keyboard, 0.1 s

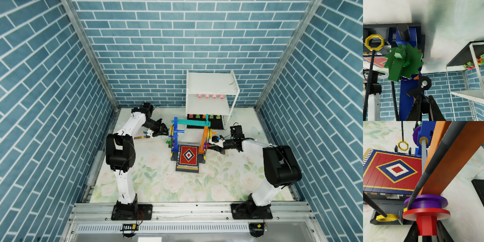R 174 807 460, -85 49 18, 9 -21 97, 24. L -77 747 511, 72 69 -1, 5 -4 100, 11. Camera 892, 0 78 63, 100 0 0

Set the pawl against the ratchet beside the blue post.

R> r1 x24 L> s2 i4 x11
